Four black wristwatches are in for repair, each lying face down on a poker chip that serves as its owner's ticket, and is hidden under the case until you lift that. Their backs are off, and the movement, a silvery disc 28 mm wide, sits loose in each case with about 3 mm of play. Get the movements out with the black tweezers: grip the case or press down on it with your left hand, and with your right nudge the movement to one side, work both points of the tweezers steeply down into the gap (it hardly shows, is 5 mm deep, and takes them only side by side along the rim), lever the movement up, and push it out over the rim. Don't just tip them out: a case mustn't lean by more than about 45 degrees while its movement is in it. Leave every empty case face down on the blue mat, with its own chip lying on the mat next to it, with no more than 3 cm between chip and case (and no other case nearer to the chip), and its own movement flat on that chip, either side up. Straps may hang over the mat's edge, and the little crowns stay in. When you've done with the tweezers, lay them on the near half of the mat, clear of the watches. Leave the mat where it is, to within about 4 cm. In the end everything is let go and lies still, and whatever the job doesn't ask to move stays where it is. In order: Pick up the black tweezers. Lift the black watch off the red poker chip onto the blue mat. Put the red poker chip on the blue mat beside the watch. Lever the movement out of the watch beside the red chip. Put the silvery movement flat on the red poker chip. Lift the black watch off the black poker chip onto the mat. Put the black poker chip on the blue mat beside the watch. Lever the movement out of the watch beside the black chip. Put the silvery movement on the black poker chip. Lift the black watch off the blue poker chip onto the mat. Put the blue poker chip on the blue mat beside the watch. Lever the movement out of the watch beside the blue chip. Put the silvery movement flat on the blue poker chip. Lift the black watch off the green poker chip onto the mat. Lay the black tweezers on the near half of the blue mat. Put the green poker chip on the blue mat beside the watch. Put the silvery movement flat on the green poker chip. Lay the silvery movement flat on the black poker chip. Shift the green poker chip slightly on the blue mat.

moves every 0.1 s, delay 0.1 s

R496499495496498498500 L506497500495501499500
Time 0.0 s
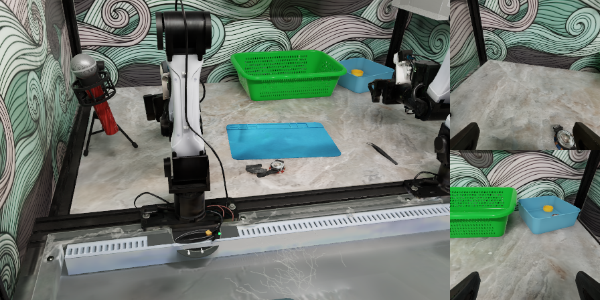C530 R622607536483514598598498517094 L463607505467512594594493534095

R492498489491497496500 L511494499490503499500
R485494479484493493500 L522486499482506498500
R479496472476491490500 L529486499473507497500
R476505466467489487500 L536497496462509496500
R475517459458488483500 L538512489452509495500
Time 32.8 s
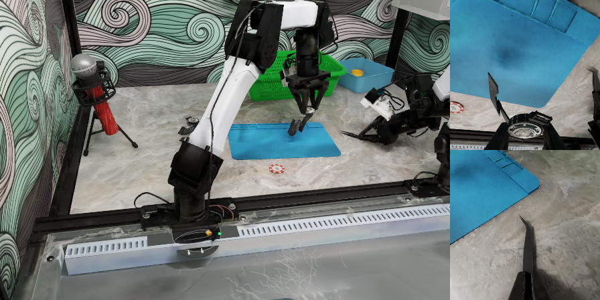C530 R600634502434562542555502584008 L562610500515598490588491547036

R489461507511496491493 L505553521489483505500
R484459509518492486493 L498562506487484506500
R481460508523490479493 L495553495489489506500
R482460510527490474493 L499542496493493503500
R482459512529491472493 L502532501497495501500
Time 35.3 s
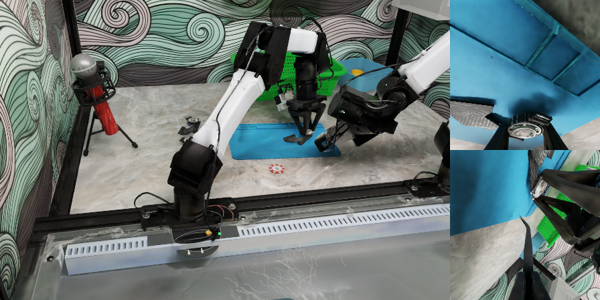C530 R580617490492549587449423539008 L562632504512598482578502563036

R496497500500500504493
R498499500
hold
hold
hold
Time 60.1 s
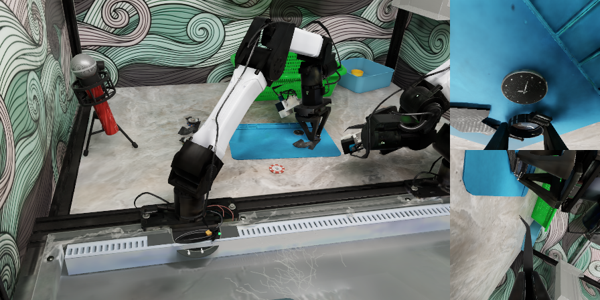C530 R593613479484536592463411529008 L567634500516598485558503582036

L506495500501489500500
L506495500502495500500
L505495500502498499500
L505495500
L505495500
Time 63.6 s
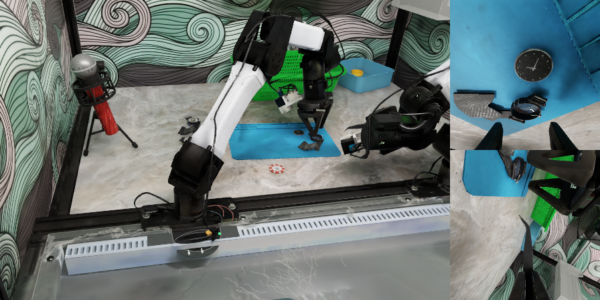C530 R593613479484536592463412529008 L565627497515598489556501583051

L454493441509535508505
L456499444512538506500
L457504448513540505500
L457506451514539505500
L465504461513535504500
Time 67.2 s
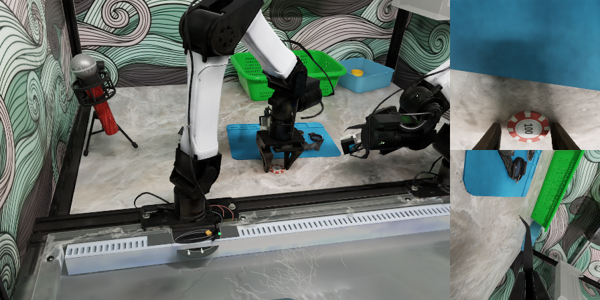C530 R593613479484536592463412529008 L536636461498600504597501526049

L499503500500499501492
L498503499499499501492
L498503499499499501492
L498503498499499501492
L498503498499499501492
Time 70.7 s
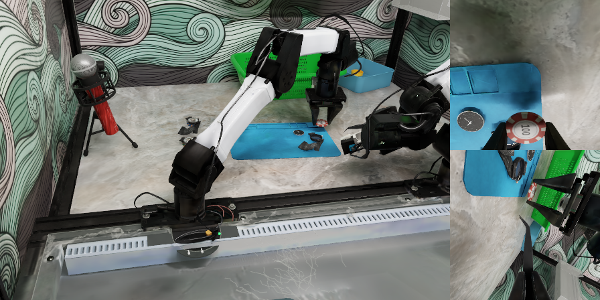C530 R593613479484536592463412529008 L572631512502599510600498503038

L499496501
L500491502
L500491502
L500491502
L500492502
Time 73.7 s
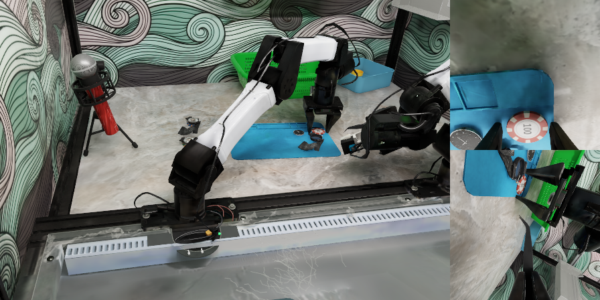C530 R593613479484536592463412529008 L571635511500600506600500501048

L500480500503500497500
L498471500503498497500
L497463500504496496500
L483462498502492498500
L468464494499488500500
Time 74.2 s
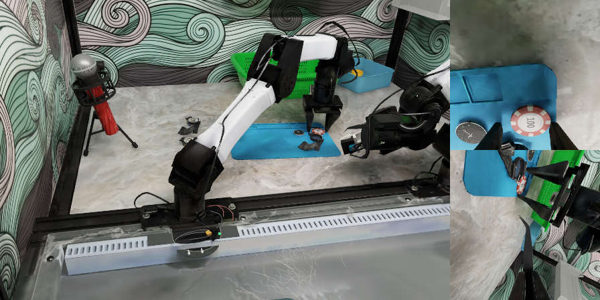C530 R593613479484536592463412529008 L570632510500600506600500502048

L457472491498486501500
L454481494499485500500
L470486498502489499500
L490486504505493497500
L503486507506497496500
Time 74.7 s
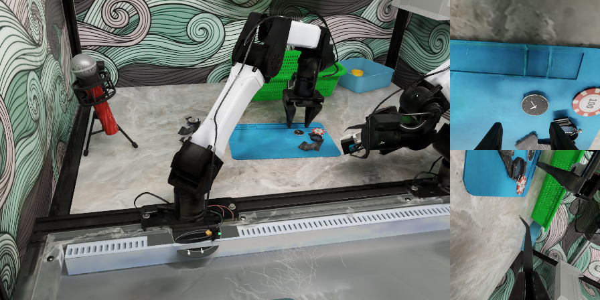C530 R593613479484536592463412529008 L554628507494600499598506516048

L506487504505498496500
L504487502504498496500
L504487501504499497500
L503487501503499497500
L503490501502500498500
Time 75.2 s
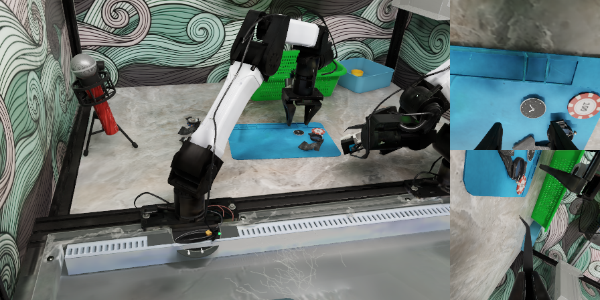C530 R593613479484536592463412529008 L555626508497600503598503518048

L502496500
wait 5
L501508499
L503515499
L503524498
L503531498
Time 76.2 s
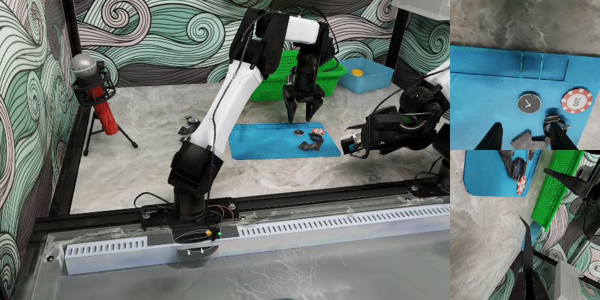C530 R593613479484536592463412529008 L556627508498600504598502518048

L502531499
L502528501
L501522501
L501518500
L500515499
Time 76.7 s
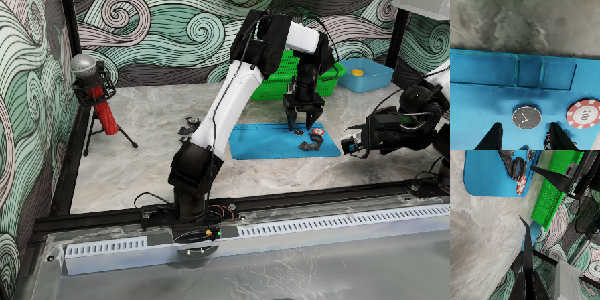C530 R593613479484536592463412529008 L556632508498600505598501518048

L499515498
L498515497
L498515497497499502500
L497515496497499502500
L497512496
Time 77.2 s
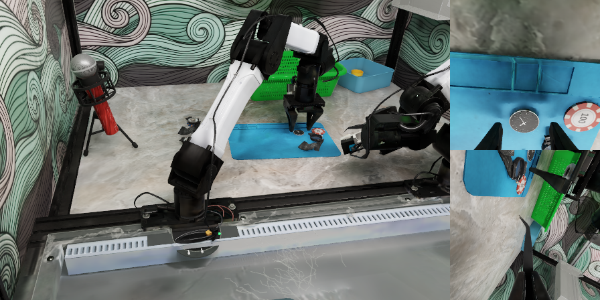C530 R593613479484536592463412529008 L557634508498600505598501518048

L498507497
hold
hold
L500501500500500500495
L500501500500500500495
L499501500500500500492
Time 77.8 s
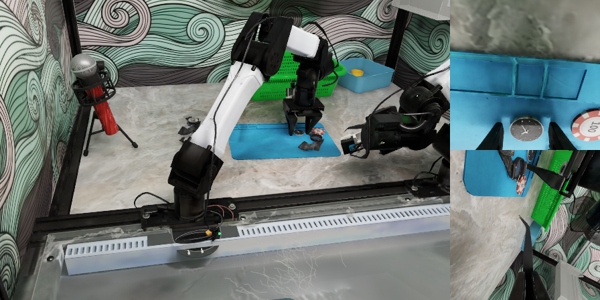C530 R593613479484536592463412529008 L557635508498600504598501518044

L499501500500500500492
L498500499500500500492
L497500499499500501492
L497501499499500501492
L497501499499500501492
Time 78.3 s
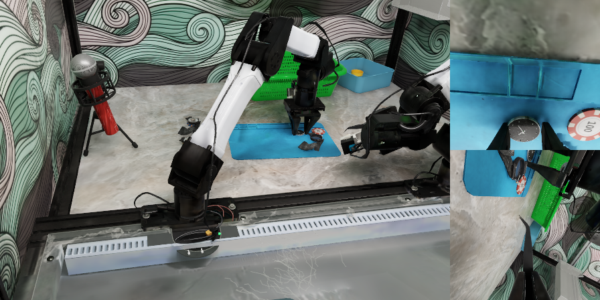C530 R593613479484536592463412529008 L557635508499600505598500518029

L497500499499500501492
L498500499499500501492
L498500498499500501495
L498500498499500501495
L498500498499500501506
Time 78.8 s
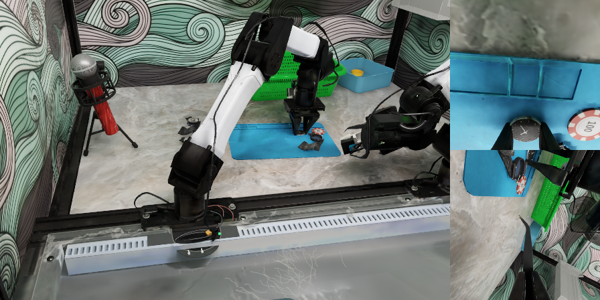C530 R593613479484536592463412529008 L557635508499600505598500518027

L498500499
L498500498
L499500498
L499500498
L498500499
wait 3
L501496501
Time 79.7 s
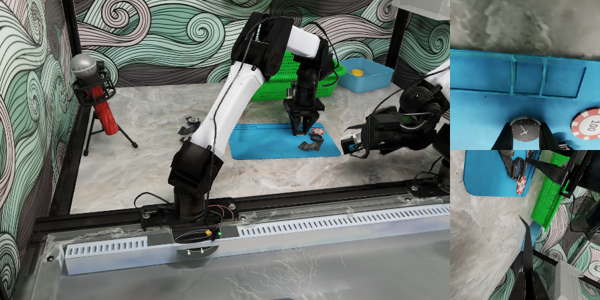C530 R593613479484536592463412529008 L557635507498600503598501518027

L501492501
L501489501
L503485503
L505481507504500497500
L507479509505500497500
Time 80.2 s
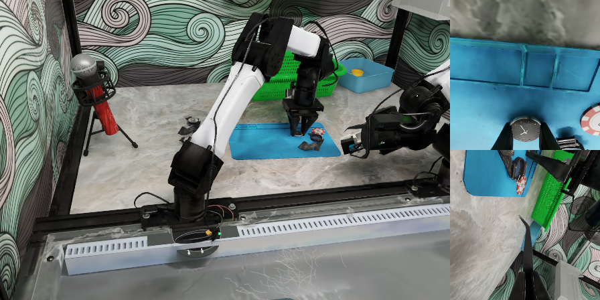C530 R593613479484536592463412529008 L555634505495600500598505518027

L513479510505501496500
L520478512505503496500
L530484514505504496500
L538491512503506497500
L542496509505507495500
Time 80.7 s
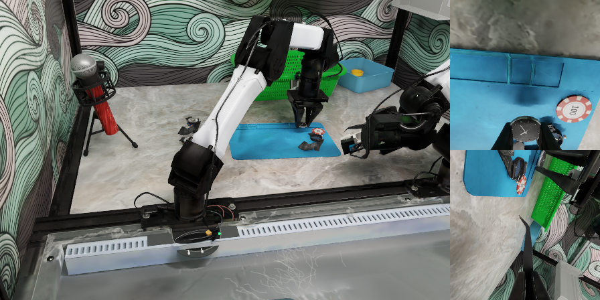C530 R593613479484536592463412529008 L562629510497600503599503516027

L541497507507507493500
L526494503506505494500
L518490507506503494500
L513489511506502494500
L512489511506501494500
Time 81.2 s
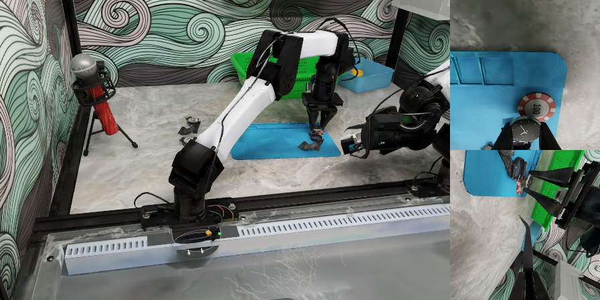C530 R593613479484536592463412529008 L569631509498600504599502511027

L511490510506501495500
L510491510505501495500
L509491510505501495500
L508492508504501496500
L506495505503501497500
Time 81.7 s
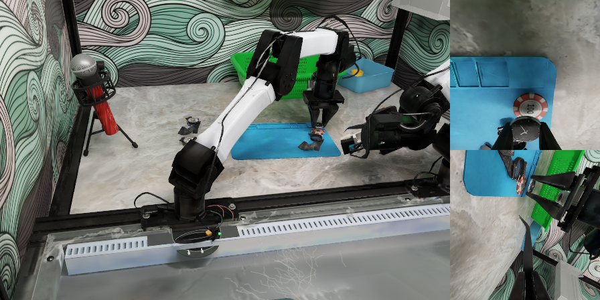C530 R593613479484536592463412529008 L571630510501600507599499510027

L503496502
L502497501
L500497499
L499497498
L499497498
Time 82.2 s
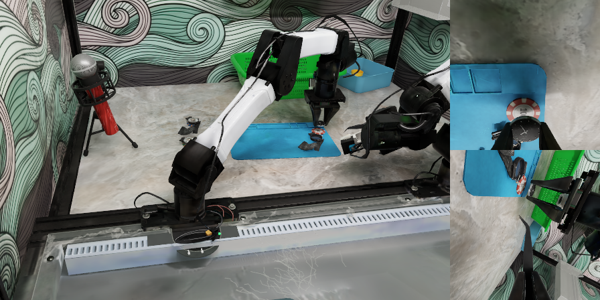C530 R593613479484536592463412529008 L572630512502600509599497509027

L499497498
L499497498
L499497498
L500495500
L501493501
L501494501
L501495501
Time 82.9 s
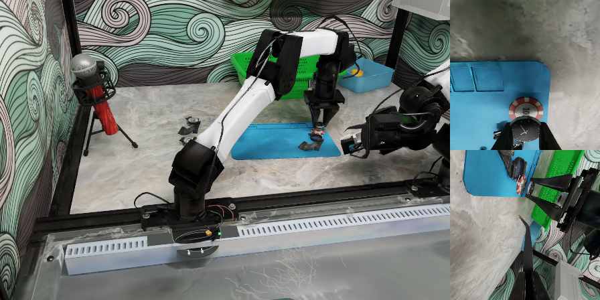C530 R593613479484536592463412529008 L571630511502600508600497509027

L501497500
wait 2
L501505501499500500500
L500511501499499501500
L500516501498499501500
L499523499497500503500
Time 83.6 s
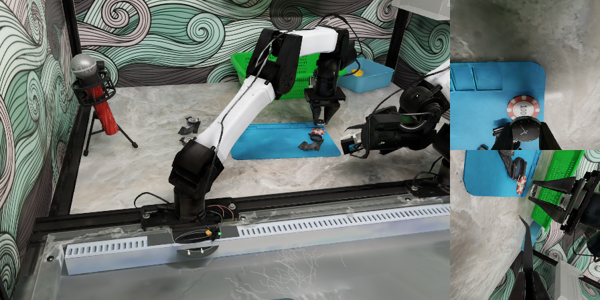C530 R593613479484536592463412529008 L572629512503600509599496509027

L498523498497500503500
L498522498497500503500
L498522498497499503500
L498523498496499503500
L498523498496499503514
L498522498496500503511
L497521498497500503507
L498514498498500502500
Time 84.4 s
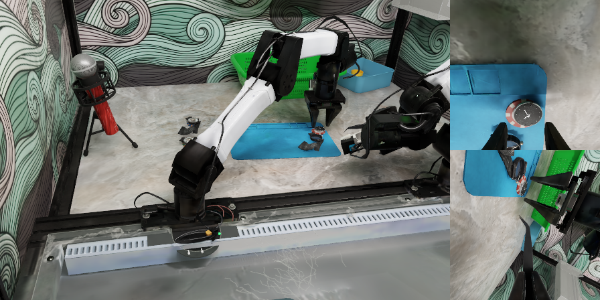C530 R593613479484536592463412529008 L572633511501600507600498509038

L499506499
L499503500
L499498500
L499492499501500499500
L500487499
L500481500502500498500
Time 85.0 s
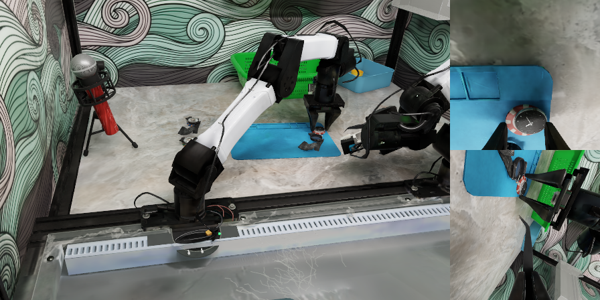C530 R593613479484536592463412529008 L571634511500600506600499509038

L494470497501498498500
L488462493499496499500
L471456481497492498514
L456451472496488497514
L441457465497485496507
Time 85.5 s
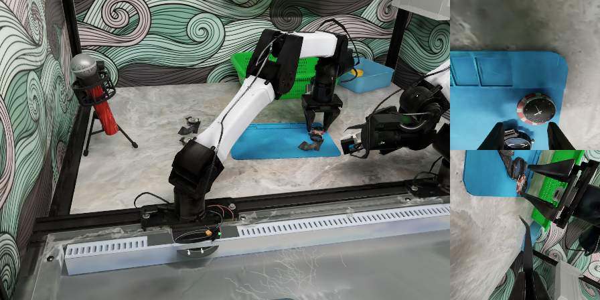C530 R593613479484536592463412529008 L563631504496600498599504513052

L442465470500484493500
L443479470501484492500
L445488469500484493500
L445491469500485493500
L445489469500485493500
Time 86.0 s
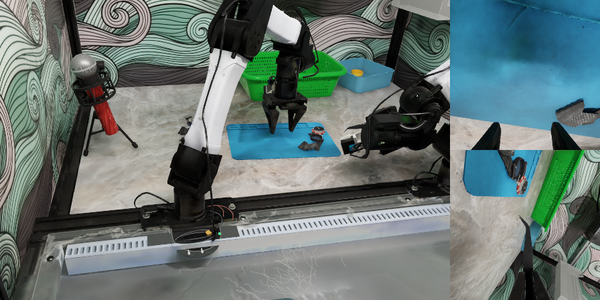C530 R593613479484536592463412529008 L536625487499600490594504533052

L444489468500485493500
L443490466500485494500
L442492464499486494500
L441494462498488495500
L441495462498489495500
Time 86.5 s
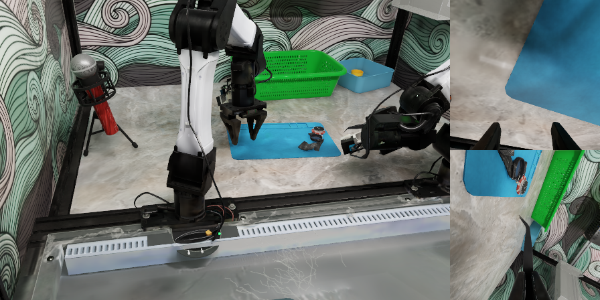C530 R593613479484536592463412529008 L510624472507599486584502554052

L442496461497490496500
L450496463496493497500
L458496466496495497500
L477495476497500498500
L490495483498503498500
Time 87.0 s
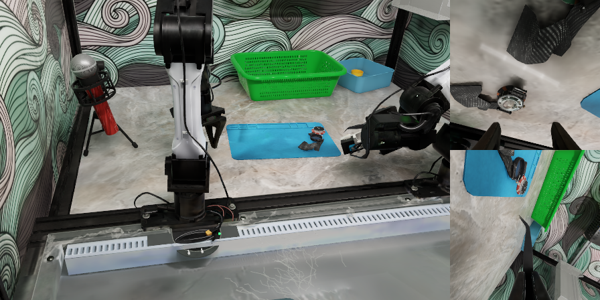C530 R593613479484536592463412529008 L489624461512598484573502568052

L500495490499504499500
L501495491499503499500
L501495491
L501495492
L501496493
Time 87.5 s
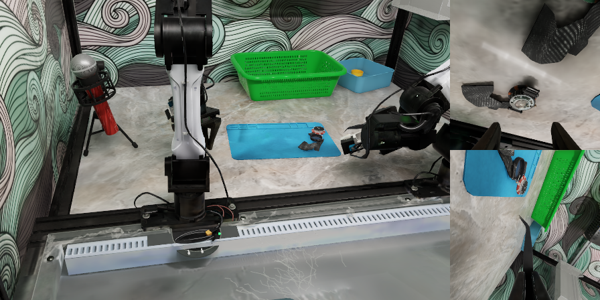C530 R593613479484536592463412529008 L489624460513598483576501565052

L501497495
L500499497
hold
hold
hold
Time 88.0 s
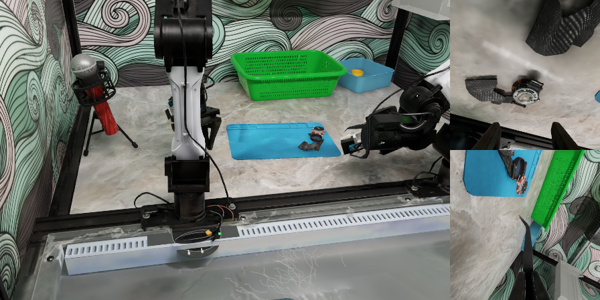C530 R593613479484536592463412529008 L489623459513598482576502564052

hold
L501510500501496500500
L501520498501493500500
L501525500501493500500
L500523506503494501500
L499517512504495501500
L499513511504496501500
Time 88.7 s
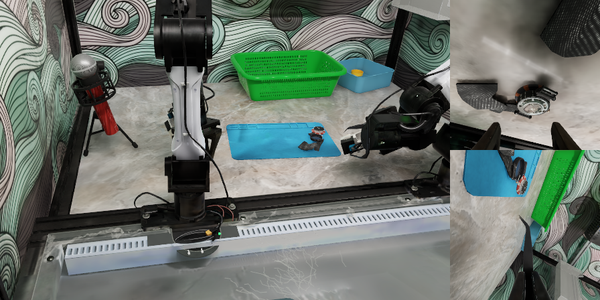C530 R593613479484536592463412529008 L489630456514597481574503568052

L499511510503497501500
L499510508502498501500
L499508507
L499506506
L499504505
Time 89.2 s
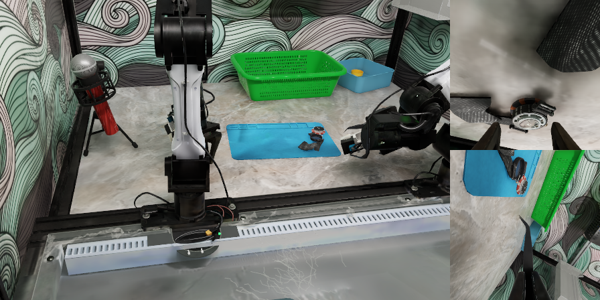C530 R593613479484536592463412529008 L489632457514598483573501568052

L499504505
L499503504
L500502503
hold
hold
